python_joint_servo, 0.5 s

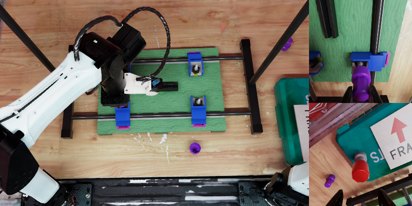R joints -24 104 99 -86 0 95, 299 -448 174, 0 0 -100, -86 51 0, 49. L joints -37 100 84 -74 -1 53, 256 117 126, 0 0 -100, -100 -2 0, 21. Camera -7 3 846, 32 3 -95, -1 -100 -3
right.servo_j([-0.426, 1.810, 1.726, -1.497, -0.003, 1.656])
right.gripper.move(0.049)
left.servo_j([-0.649, 1.747, 1.470, -1.294, -0.010, 0.917])
left.gripper.move(0.021)

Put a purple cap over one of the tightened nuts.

right.gripper.move(0.050)
left.servo_j([-0.636, 1.748, 1.472, -1.295, -0.011, 0.938])
left.gripper.move(0.010)
